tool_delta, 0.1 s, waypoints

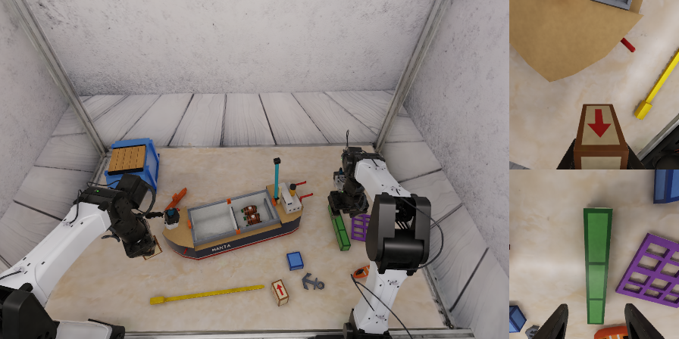R 276 784 499, 0 100 0, 100 0 7, 56. L -295 728 363, 9 99 8, 51 2 -86, 30. Camera 865, 0 75 66, 100 1 0

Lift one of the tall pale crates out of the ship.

R500501500500500500501 L482500537497503507489
